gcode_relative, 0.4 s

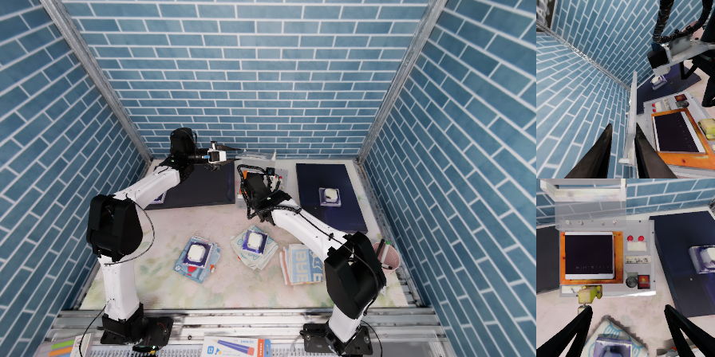R 409 -86 161, 69 -7 -72, -10 -100 1, 93. L 506 31 288, 18 -98 -7, -66 -7 -75, 29. Camera -30 -91 800, 64 1 -77, 3 -100 1

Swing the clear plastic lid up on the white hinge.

T1 G91 G1 X34.8 Y36.6 Z7.9 A-0.2 B-1.6 C0.1 S93.8
T2 G91 G1 X13.6 Y-1.4 Z15.4 A-1.1 B4.7 C0.1 S27.8
